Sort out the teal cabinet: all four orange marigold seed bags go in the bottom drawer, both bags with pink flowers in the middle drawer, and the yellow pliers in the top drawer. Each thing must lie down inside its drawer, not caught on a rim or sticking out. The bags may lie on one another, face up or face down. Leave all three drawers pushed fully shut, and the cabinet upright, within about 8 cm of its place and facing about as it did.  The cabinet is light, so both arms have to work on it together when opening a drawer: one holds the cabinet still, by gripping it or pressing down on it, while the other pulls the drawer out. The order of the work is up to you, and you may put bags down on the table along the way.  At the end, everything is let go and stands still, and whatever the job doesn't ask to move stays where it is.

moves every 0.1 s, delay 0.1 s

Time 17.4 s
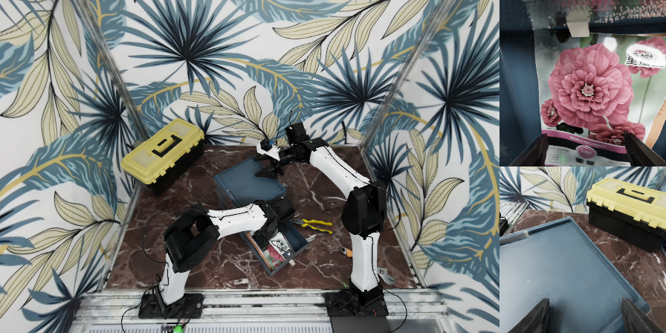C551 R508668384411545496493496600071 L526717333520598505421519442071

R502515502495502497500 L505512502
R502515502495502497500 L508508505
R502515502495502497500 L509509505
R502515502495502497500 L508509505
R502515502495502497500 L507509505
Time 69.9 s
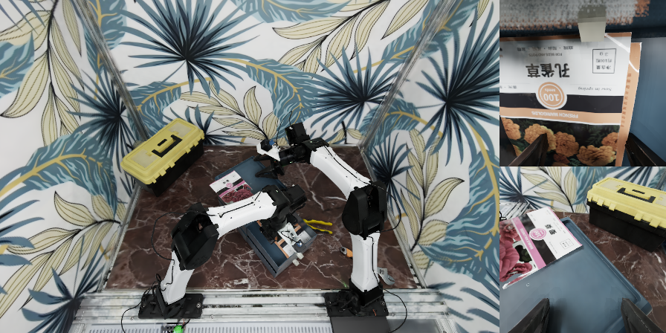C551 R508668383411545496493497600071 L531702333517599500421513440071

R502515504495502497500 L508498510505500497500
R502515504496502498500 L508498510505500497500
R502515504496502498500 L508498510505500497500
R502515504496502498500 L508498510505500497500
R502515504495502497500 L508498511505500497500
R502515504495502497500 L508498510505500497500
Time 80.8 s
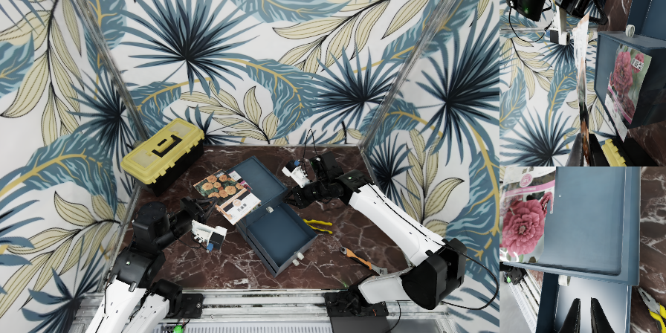C551 R533670349437576519569542560012 L477645335567521571485598485003

R502463490503520512500 L493520498495511503498
R501465490503520512500 L502518494495511502498
R500468490503521513500 L509514490495510501498
R500470490503521514500 L508513492495507501498
R500471489504522515500 L505513494495505501498
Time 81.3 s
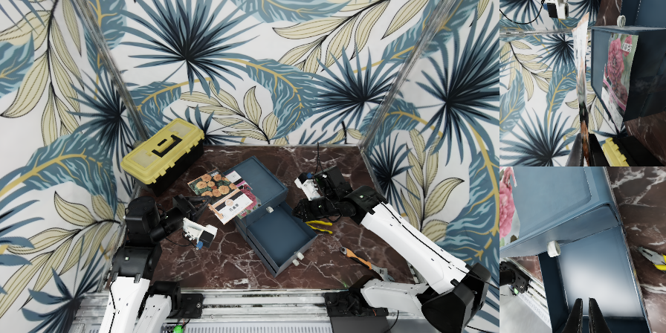C551 R539673339447581524583544534009 L472647337570522568482597486003

R499471489505523516500 L504513495495504501498
R499472488505523518500 L503512497495503501498
R500474488505524519500 L501510499496502501498
R500475486505524520500 L500508500
R500476485505524521500 L500505500
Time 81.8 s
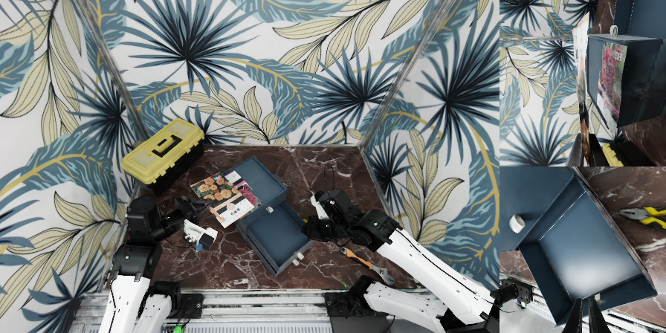C551 R547679325457585530589546500009 L474649335573525564480597484003

R499475486505522522500 L500502500
R497475490505520523500
R494474495506517522500
R490472499506513522500
R487470501507510521491
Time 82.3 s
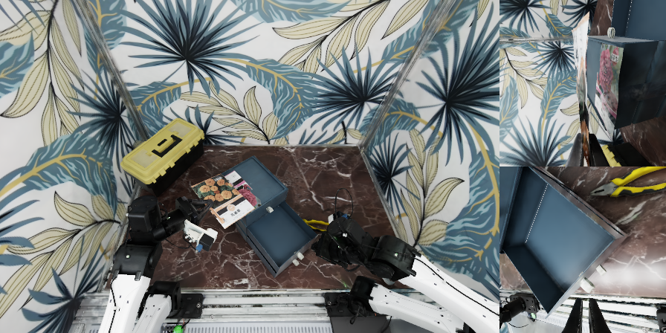C551 R554683313461584538583550476009 L474650335573526563480596483003

R485470502507507521491
R483469502507504521500
R483468503507503521500
R482468503508502521500
R481469502508501520500
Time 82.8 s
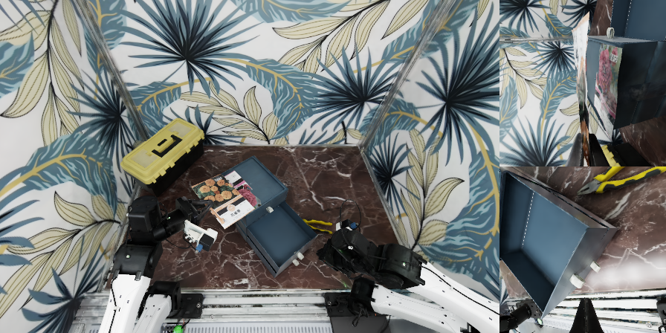C551 R557685310462583540579552467000 L474650335573526563480596483003

R481469502507501520500
R480468504507501520500
R479467506507500520500
R477466507508499519500
R476465508508498519500
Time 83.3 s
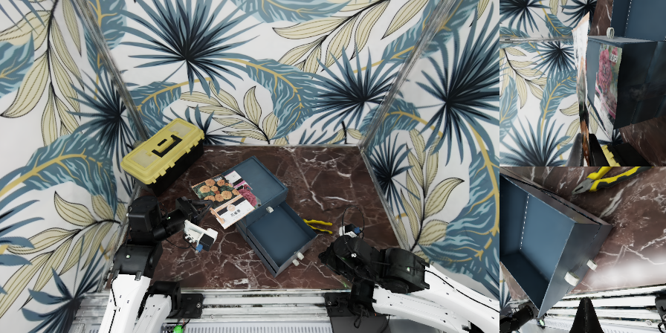C551 R558686308462583542576553463000 L474650335573526563480596483003

R476465508508497519500
R476465508508497519500
R475466507508496518500
R476469507507496516500
R479474506506497513500
